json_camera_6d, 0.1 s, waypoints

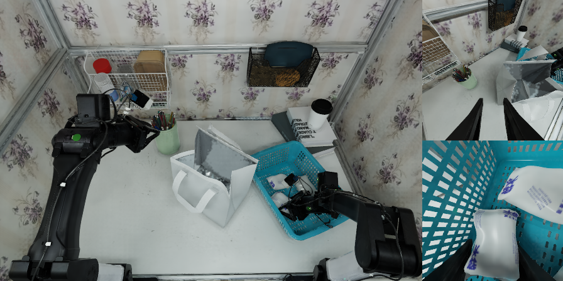R 277 245 921, -56 25 79, 72 -32 62, 60. L -171 -29 709, 55 -13 83, 76 49 -43, 30. Camera 886, 0 -65 -76
{"right": {"position": [0.277, 0.245, 0.921], "rotation": [-0.410, -0.912, 0.001, 0.718, -0.322, 0.618], "gripper": 0.060}, "left": {"position": [-0.171, -0.029, 0.709], "rotation": [0.348, -0.864, -0.364, 0.760, 0.487, -0.431], "gripper": 0.030}}

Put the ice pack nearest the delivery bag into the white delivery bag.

{"right": {"position": [0.278, 0.226, 0.899], "rotation": [-0.415, -0.910, 0.009, 0.733, -0.328, 0.595], "gripper": 0.054}, "left": {"position": [-0.170, -0.029, 0.708], "rotation": [0.349, -0.864, -0.363, 0.757, 0.489, -0.435], "gripper": 0.030}}
